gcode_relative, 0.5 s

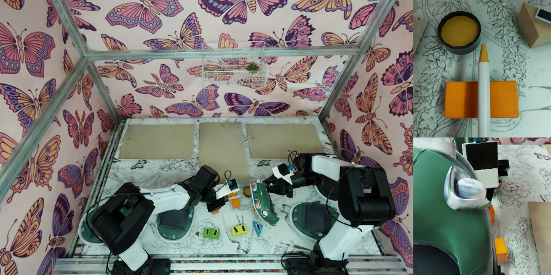R 251 -145 137, -9 96 -26, 100 8 -2, 25. L 240 -2 53, 16 -66 -73, -97 -23 -1, 7. Camera -116 61 883, 63 1 -77, -1 -100 -2

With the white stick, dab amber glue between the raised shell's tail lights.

T1 G91 G1 X0.0 Y0.0 Z0.0 A0.0 B0.0 C0.0 S0.0
T2 G91 G1 X-0.2 Y0.1 Z-5.5 A0.1 B0.0 C0.2 S0.0
